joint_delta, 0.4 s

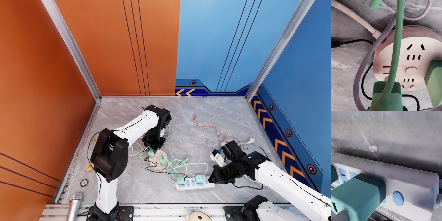R joints 25 64 34 -51 -30 26, 131 -151 71, -7 52 -85, 1 -85 -52, 0. L joints -32 115 95 -85 3 -7, 267 127 94, -23 11 -97, -42 -91 0, 25. Camera -56 58 793, 65 0 -76, 0 -100 0

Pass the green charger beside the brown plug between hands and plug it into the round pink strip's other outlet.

L504503481527501504475
